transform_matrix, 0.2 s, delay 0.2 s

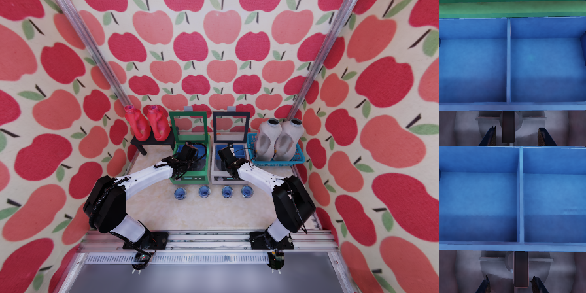R 385 -113 118, 66 -1 -75, 0 -100 1, 36. L 396 119 129, 68 -1 -73, -1 -100 1, 36. Camera -52 -55 797, 64 0 -77, 0 -100 0
right matrix: 0.753 -0.004 0.659 0.385 0.002 -1.000 -0.008 -0.113 0.659 0.007 -0.753 0.118; gripper: 0.036
left matrix: 0.734 -0.011 0.679 0.396 -0.004 -1.000 -0.012 0.119 0.679 0.007 -0.734 0.129; gripper: 0.036

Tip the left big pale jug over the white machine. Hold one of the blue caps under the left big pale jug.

right matrix: 0.705 0.009 0.710 0.382 0.020 -1.000 -0.007 -0.122 0.709 0.019 -0.705 0.169
left matrix: 0.727 0.014 0.686 0.377 -0.012 -0.999 0.033 0.119 0.686 -0.033 -0.726 0.165
